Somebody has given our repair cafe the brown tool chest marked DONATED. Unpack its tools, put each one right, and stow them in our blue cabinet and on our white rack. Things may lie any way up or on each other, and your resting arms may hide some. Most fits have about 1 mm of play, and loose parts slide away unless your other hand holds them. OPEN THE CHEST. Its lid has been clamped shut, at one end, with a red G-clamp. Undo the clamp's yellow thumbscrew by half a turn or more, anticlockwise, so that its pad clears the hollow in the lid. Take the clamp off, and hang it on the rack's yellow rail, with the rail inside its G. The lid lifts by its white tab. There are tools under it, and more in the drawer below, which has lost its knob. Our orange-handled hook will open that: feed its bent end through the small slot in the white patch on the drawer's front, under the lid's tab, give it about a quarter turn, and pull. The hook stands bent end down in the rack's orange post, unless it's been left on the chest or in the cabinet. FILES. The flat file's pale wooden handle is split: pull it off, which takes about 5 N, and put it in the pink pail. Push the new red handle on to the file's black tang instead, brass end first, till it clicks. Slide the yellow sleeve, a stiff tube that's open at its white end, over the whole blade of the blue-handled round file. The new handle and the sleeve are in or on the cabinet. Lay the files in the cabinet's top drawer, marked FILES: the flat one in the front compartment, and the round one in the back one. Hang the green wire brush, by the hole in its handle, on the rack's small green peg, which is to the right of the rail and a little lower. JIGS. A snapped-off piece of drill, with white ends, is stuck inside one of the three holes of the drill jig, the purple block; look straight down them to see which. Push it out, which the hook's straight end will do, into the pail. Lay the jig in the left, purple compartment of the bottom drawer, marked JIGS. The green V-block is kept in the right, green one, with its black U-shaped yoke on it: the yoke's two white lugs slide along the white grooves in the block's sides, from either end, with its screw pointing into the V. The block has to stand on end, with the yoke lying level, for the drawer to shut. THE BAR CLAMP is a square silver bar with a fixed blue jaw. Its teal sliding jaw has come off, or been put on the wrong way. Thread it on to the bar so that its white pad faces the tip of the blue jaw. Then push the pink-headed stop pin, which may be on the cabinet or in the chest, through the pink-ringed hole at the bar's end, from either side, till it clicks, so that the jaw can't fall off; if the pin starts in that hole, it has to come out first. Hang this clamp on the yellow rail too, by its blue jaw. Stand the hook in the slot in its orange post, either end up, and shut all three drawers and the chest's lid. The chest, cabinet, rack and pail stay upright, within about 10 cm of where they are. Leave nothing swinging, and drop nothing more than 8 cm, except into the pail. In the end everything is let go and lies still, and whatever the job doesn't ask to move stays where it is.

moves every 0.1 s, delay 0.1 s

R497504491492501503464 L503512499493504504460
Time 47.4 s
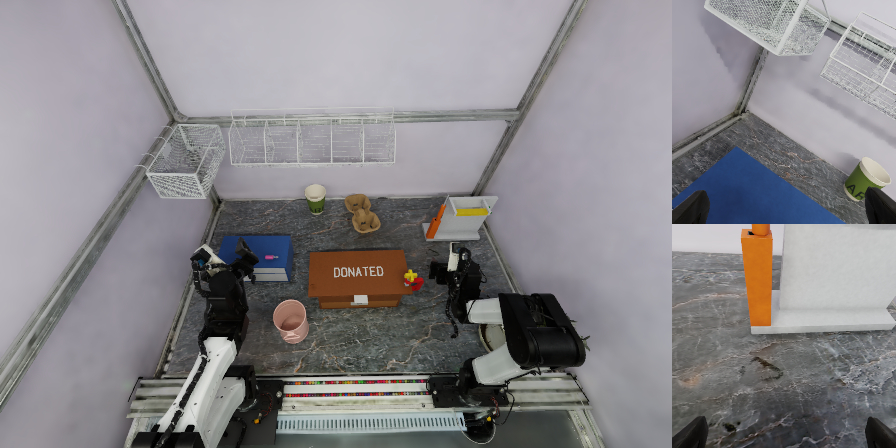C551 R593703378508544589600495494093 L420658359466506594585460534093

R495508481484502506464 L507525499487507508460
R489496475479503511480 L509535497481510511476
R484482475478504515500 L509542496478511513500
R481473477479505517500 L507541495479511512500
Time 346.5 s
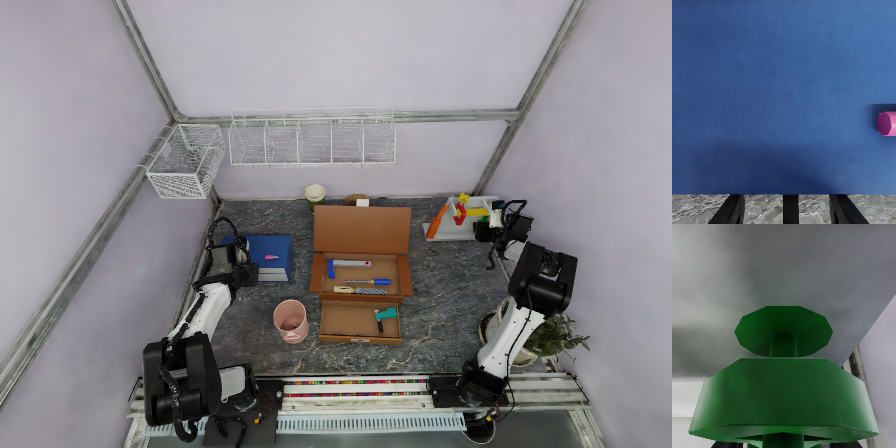C551 R633701415494553584600504504050 L425696362500579562600502497050

L503514493494501499500
L503514493494501499500
L503514493494501499500
L503514493494501499500
L503514493494501499500
R499495486499500500500 L504514489493501499500
R498490472497499500500 L504513486493501499500
R497487472 L504513485493501499500
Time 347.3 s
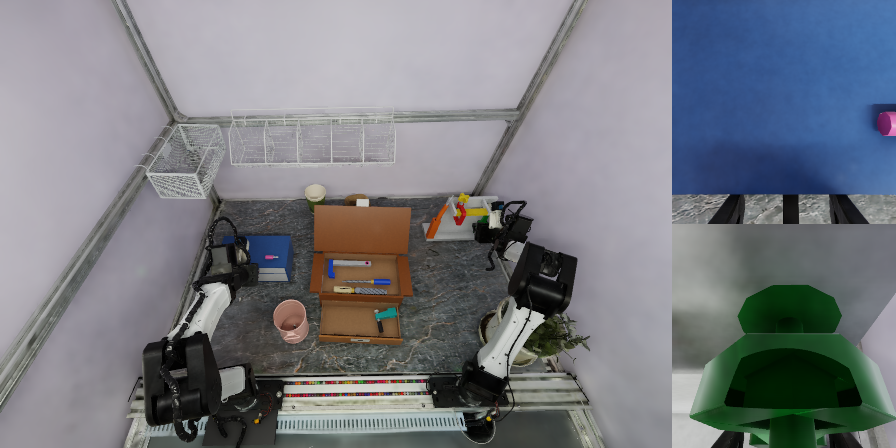C551 R632703413493555583600505505050 L425696362500579561600502497050

R494476470497499499500 L504512483493501499500
R487474469496498498500 L504511482493501499500
R481482467493498499500 L504510481493501499500
R476487465491497499478 L504512481493501499500
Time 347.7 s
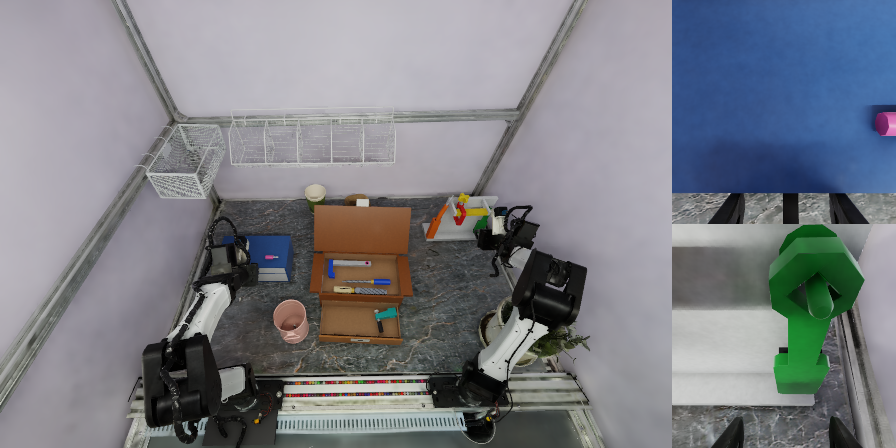C551 R630699403493558581600505505050 L425695362500578562600502497050

R472490466489496499478 L504515481493501498500
R464492464487493498487 L504518482492501498500
R468493471489494498500 L504519482492501498500
R470494470489494498500 L503520481491501499500
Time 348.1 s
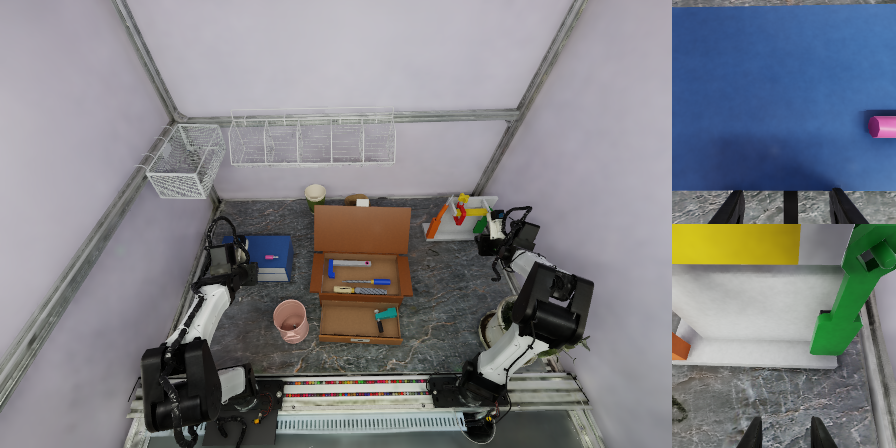C551 R622695394490565576599506508028 L425694362500577563600502497050

R470497467488494497500 L503519483492501499500
R466497464486493497500 L502514488493500499500
R471495470489494497500 L501509492496500499500
R470495470489493497500 L501505497
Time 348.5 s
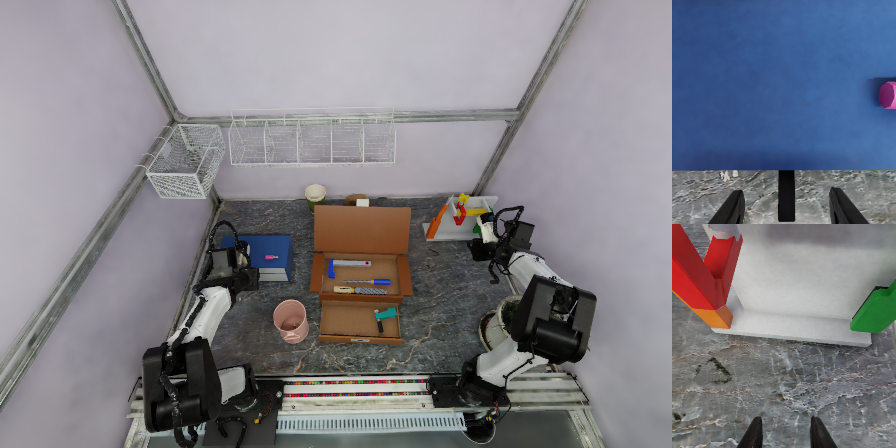C551 R612693386486571569599505515028 L425698359501581559600501497050

R469497468488492496500 L500504498
R463497465486490496500 L501504499
R470496469488491496500 L500504500
R470496470488490495500 L501504500
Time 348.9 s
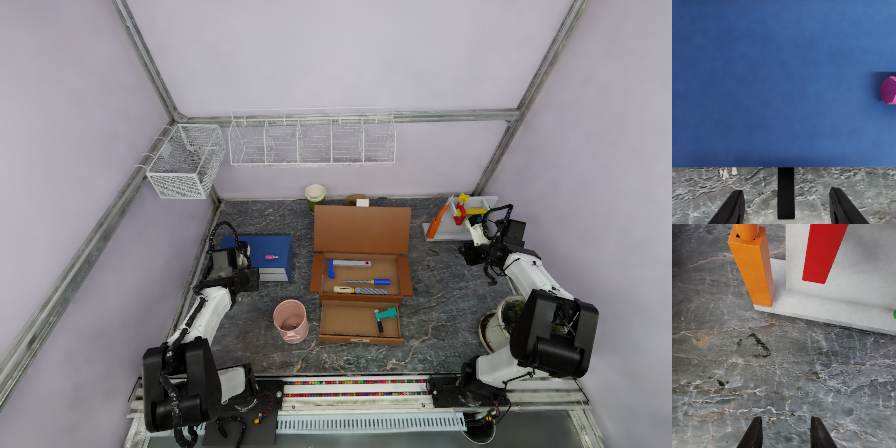C551 R602691379481577561597505524028 L425698358501581559600501497050

R469495470488489494500 L500504501
R465492471489488494500 L501504501
R464488472490486493500 L500504502
R465486473491485493500 L500504503
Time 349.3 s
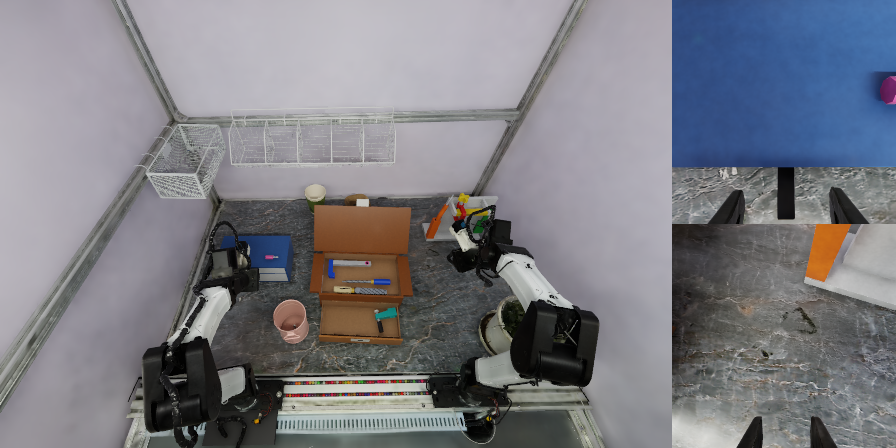C551 R590692371476584549593505536028 L425698358501581559600501497050

R472487477492487493500 L500504503
R470488476492485493500 L500503504
R469489475491484492500 L500502505
R475489479493486493500 L500501505
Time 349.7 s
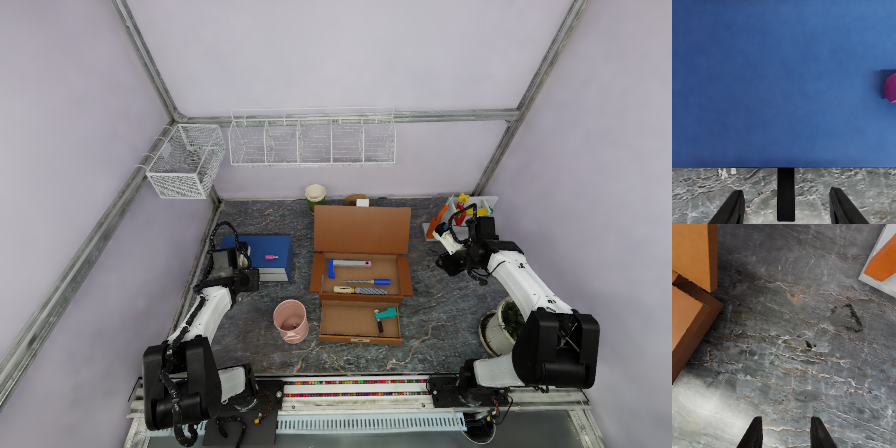C551 R579690365473589538586504550028 L425699358501582558600501497050

R473490479492485493500 L500501506
R472492478491483492500 L500500507
R477494481492486493500 L500499507
R475497480491484492500 L500498507
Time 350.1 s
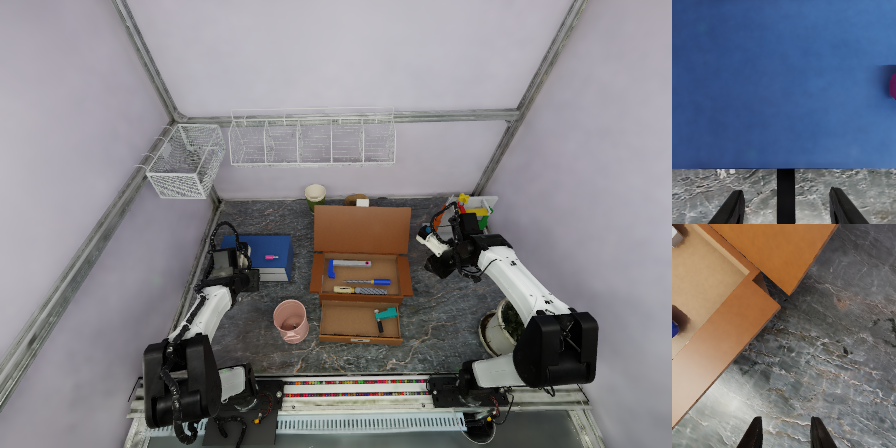C551 R568687361472592528576503565028 L425700358501582557600501497050

R474500478490483490500 L500497507
R480499482492486492500 L500497507
R477498481492484491500 L500497507
R476498480491483490500 L500497507
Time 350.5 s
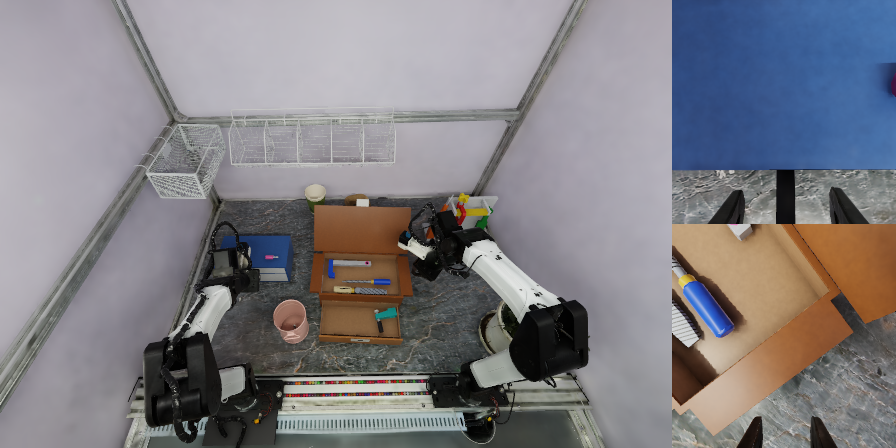C551 R559687357473594518565504576028 L425700358501582557600501497050

R468498481491479489500 L499496506
R463499478490477488500 L499497504
R466501479490478487500 L500499502
R467501480490478487500 L500500500
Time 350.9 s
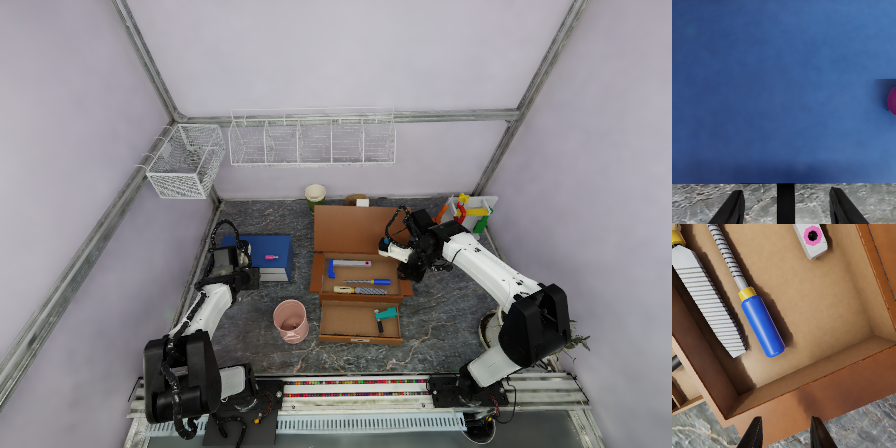C551 R546688353478597506547505588028 L425699360501582558600501497050

R481500484493485490500
R481500485493485489500
R479500484493484488500
R481499488494486489500
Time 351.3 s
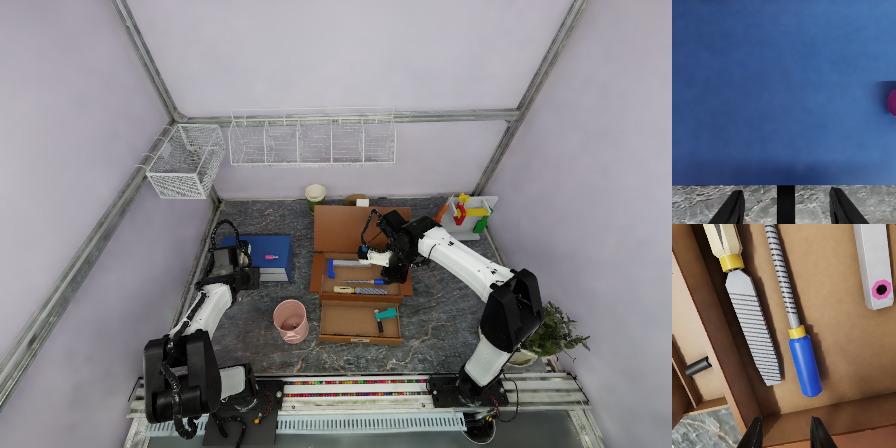C551 R535689350485599497531507595028 L425699360501582558600501497050

R481502486494486490500
R488501487494488489500
R488500490495489490500
R489500490495490491500
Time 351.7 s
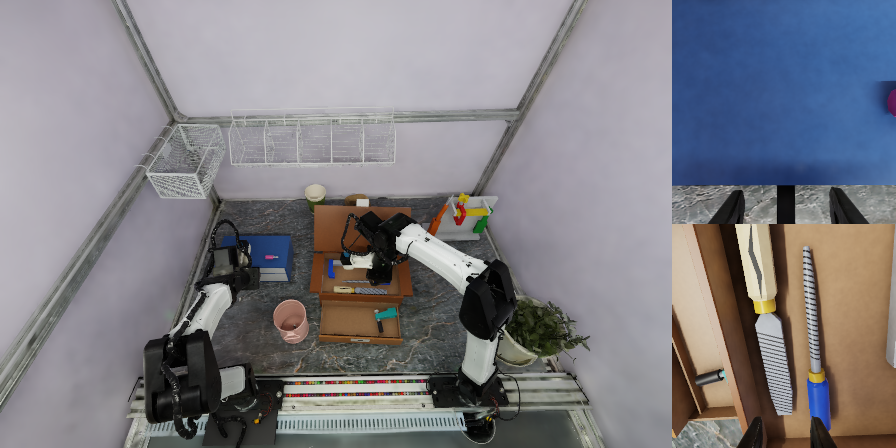C551 R525690349491599493518509598028 L425699360501582558600501497050

R494501490495492491500
R497500491495493491500
R499499492496494492500
R501499492496495493500
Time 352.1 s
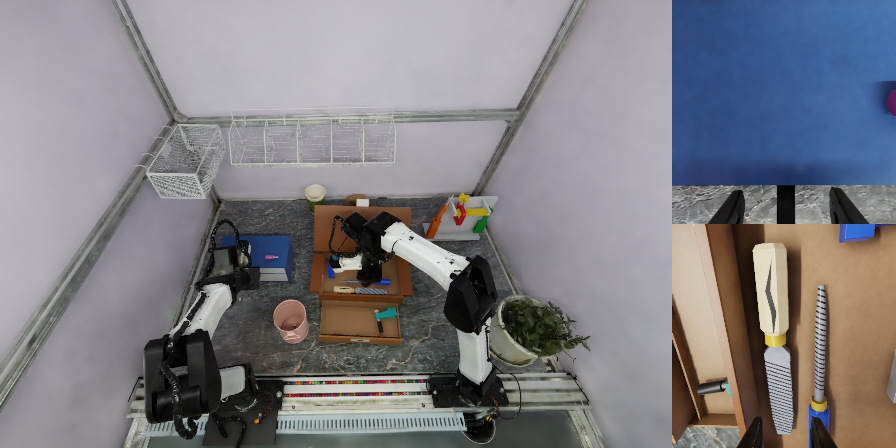C551 R520691349495599490511510599028 L425699360501582558600501497050

R502499492497496493500
R501499493497496494500
R500499494497496494500
R501499493497496494500
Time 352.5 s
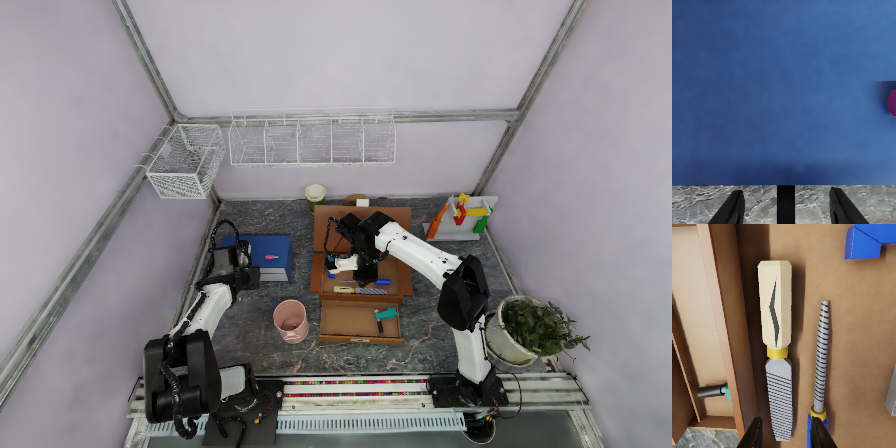C551 R517692349497599490509511599028 L425699360501582558600501497050

R505499493497497494500
R507498492497497494500
R508498492497497494500
R508498493498498494500
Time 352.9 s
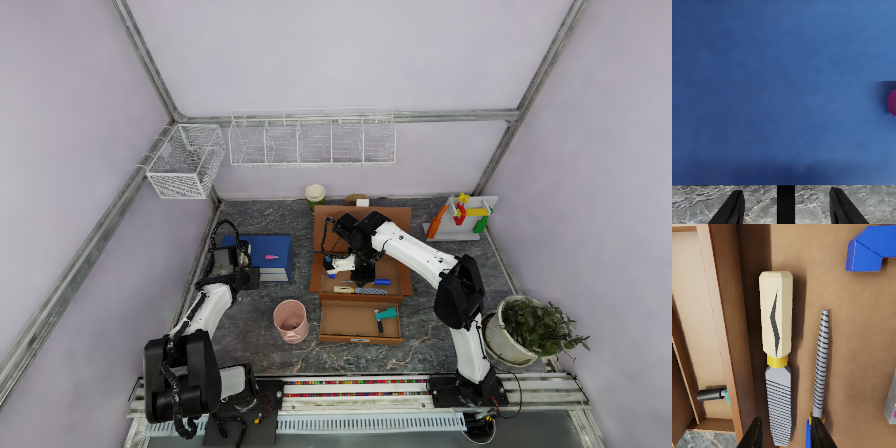C551 R516692350497599489508511599028 L425699360501582558600501497050

R508498493498498495500
R507498493498498495500
R505498495498499497500
R503499497
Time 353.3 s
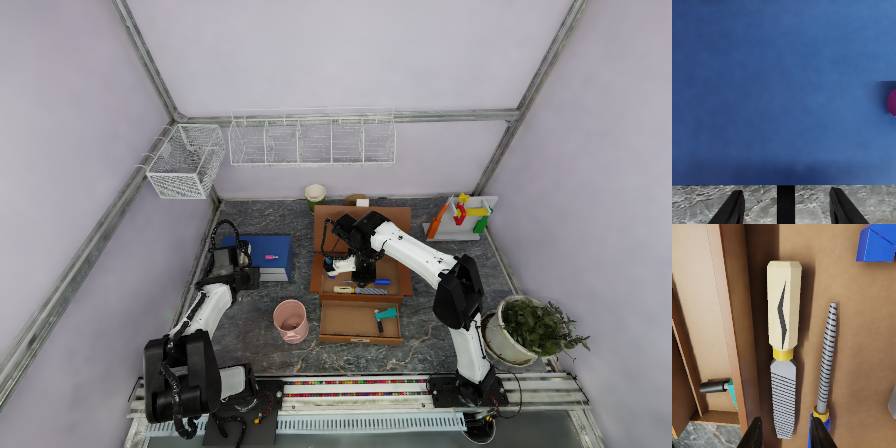C551 R517692348501599488506512599028 L425699360501582558600501497050

R502500498
hold
hold
hold
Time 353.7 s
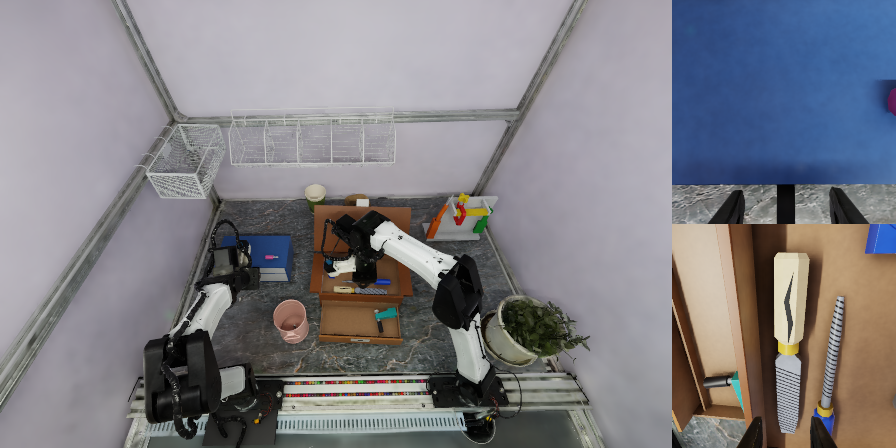C551 R518691348502599487506513599028 L425699360501582558600501497050

hold
L500500500499500500460
L500500500499500500460
L500500500499500500475
hold
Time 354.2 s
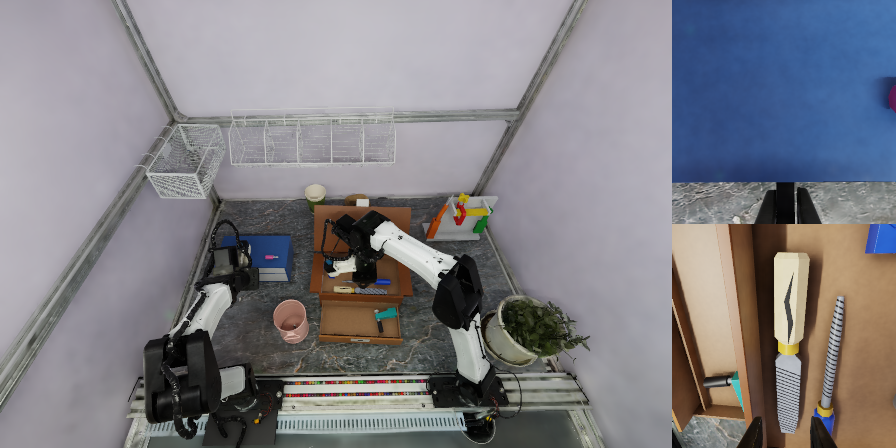C551 R518691348502599487506513599028 L425700360501582557600501497010

hold
hold
hold
hold
hold
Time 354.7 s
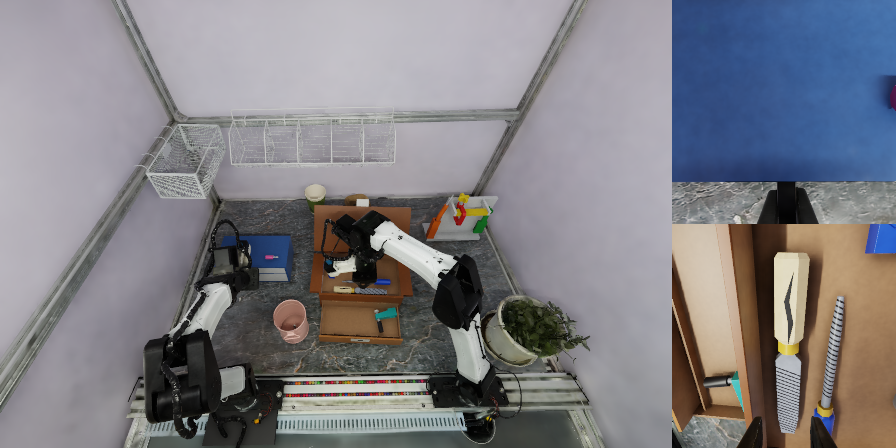C551 R518691348502599487506513599028 L425700359501582557600501497009

hold
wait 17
L501501486500501500500
L502502471499502500500
L502503470
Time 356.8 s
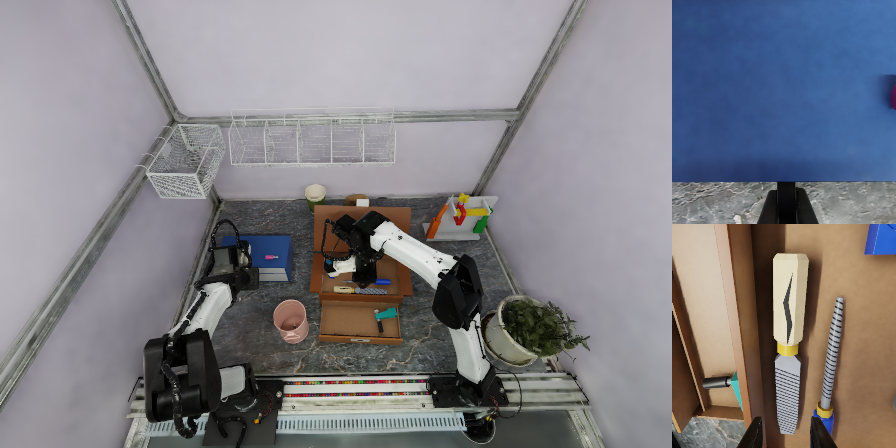C551 R518691348502599487506512599028 L425700359501583556600501497009

L503503461
L503503459
L503503462
L504503464
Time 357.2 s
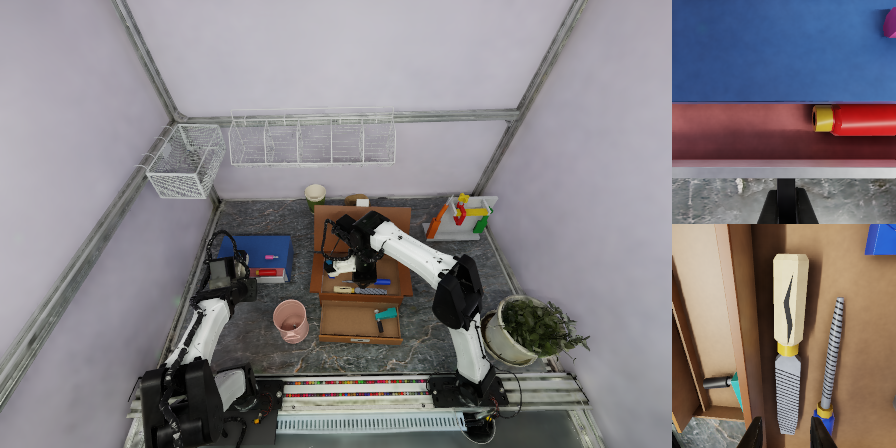C551 R518691348502599487506513599028 L425700349500582557600501497009

L504502470
L504502470
L504502477
L504503480
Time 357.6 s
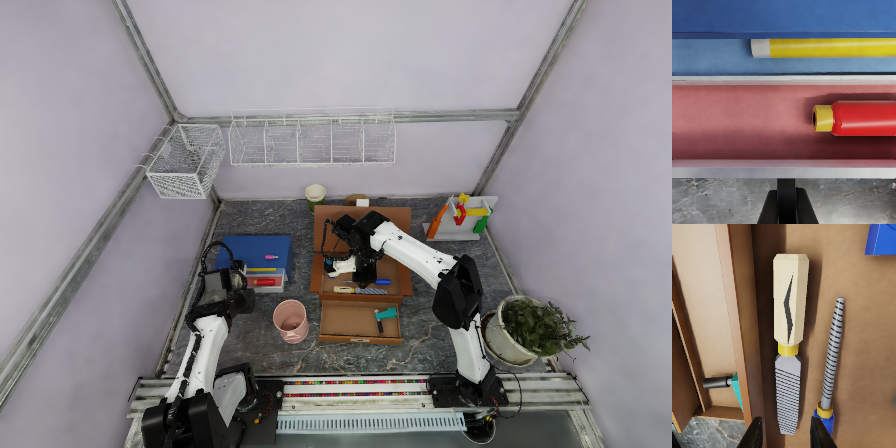C551 R518691348502599487506513599028 L426699341500583556600501498009

L503503483
L503503483
L503503483
L503503486
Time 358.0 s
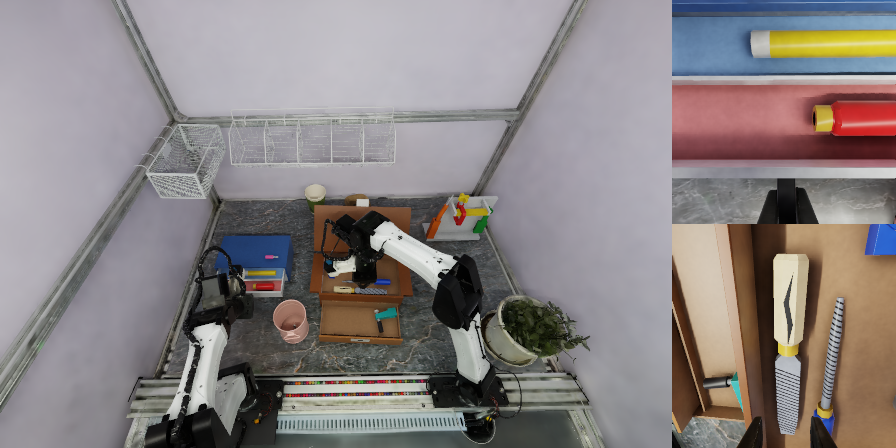C551 R518691348502599487506513599028 L426699337500583556600501497009

L503502486501502500500
L502501486
L502501486
L502501490
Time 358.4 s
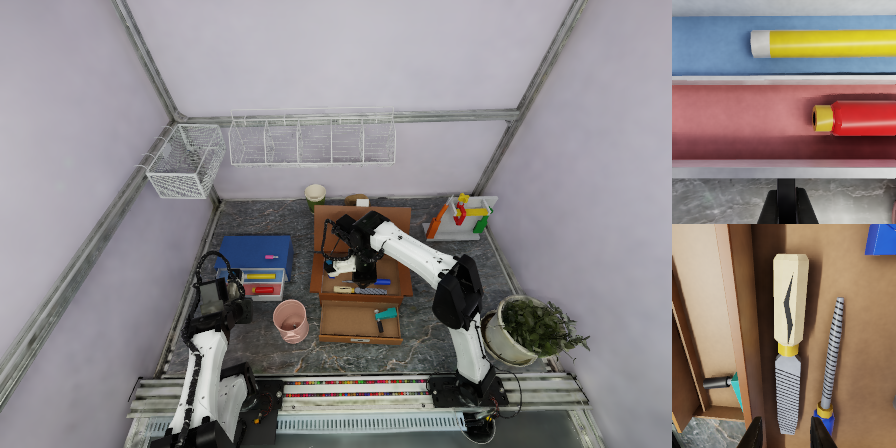C551 R518691348502599487506513599028 L426699335500583556600501498009

L502501494
L502501496
L502501497
L502501496
L502501497
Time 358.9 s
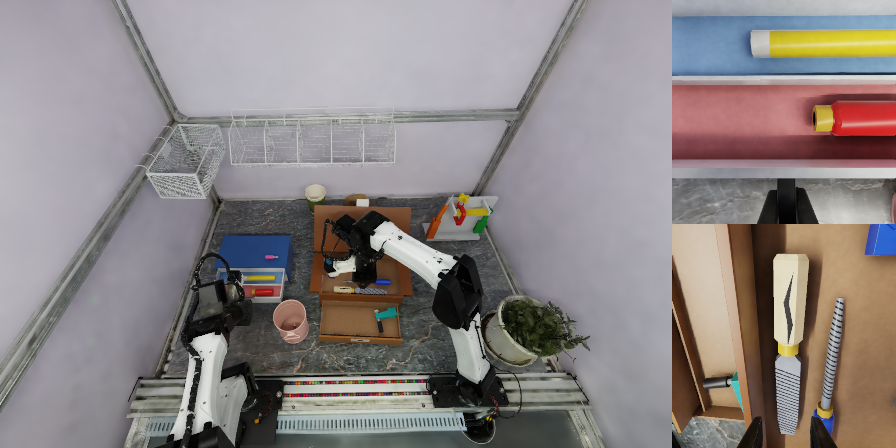C551 R518691348502599487506513599028 L426699333500583556600501498009

L502501497
hold
hold
hold
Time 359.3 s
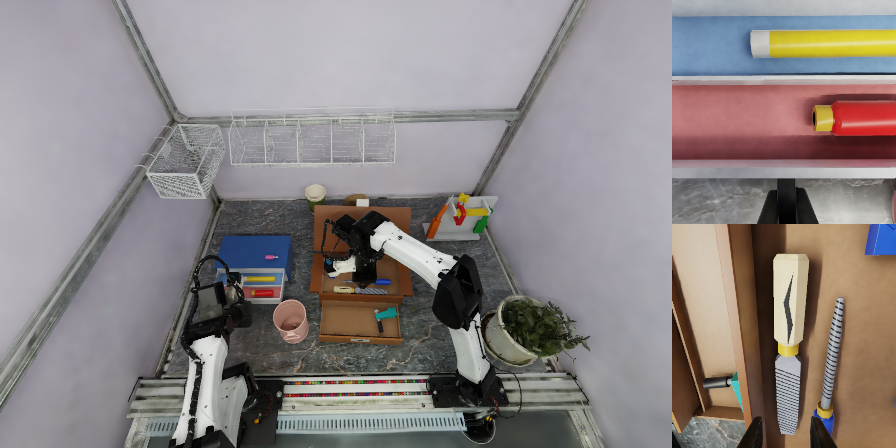C551 R518691348502599487506513599028 L426699332501583556600501497009

hold
hold
R500507503499500500500 L501500501501501500518
R499514505498499501500 L501500501501501500518
R499518504 L501502498499500500512
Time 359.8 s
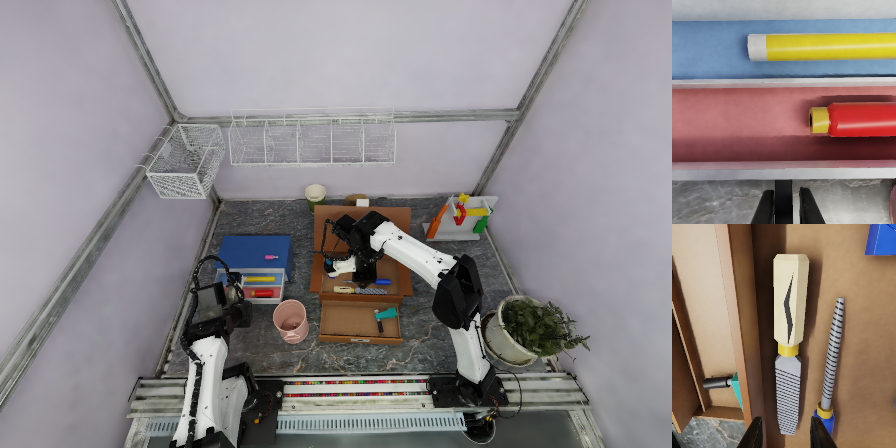C551 R518692348502599487506513599028 L426699333502581558600501496020

R499521503499499500500 L500508494495498499500
R499516502 L499501492495498499500
R498509502500499500500 L499495491494498499500
R498505503 L499493491494498500500
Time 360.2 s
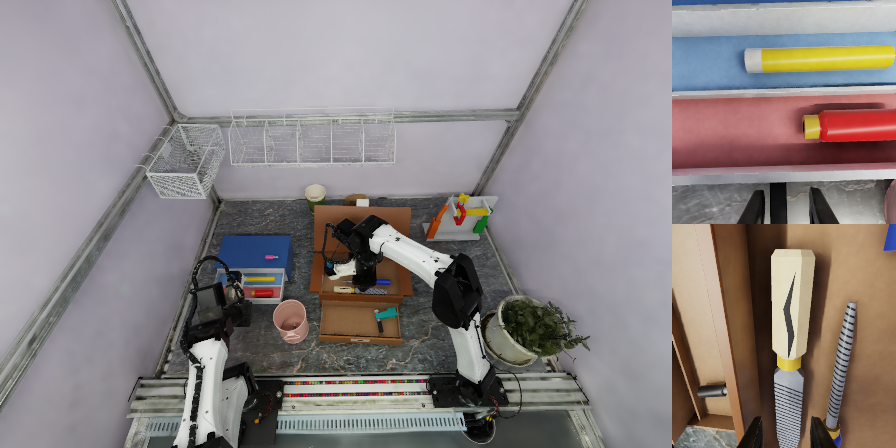C551 R518696347502599485506514599028 L427697333503580560600500495026

R499504502 L498490494495498500500
R499503502 L497492495496497500500
R499503501 L497494494496497500500
R500503501 L497496494496497501500
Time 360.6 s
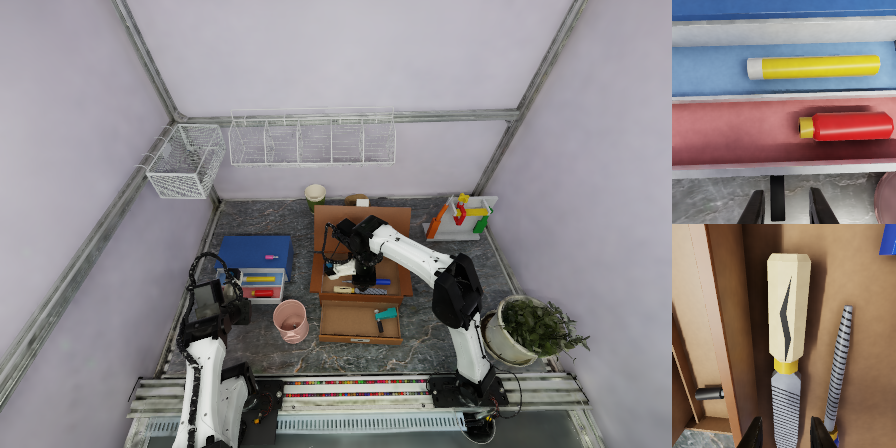C551 R518696348502599486506514599028 L427693333503580560600500494026

R500503501 L497496495496498501500
L497495497497497501500
L496493498497497501500
L496494498497497501500
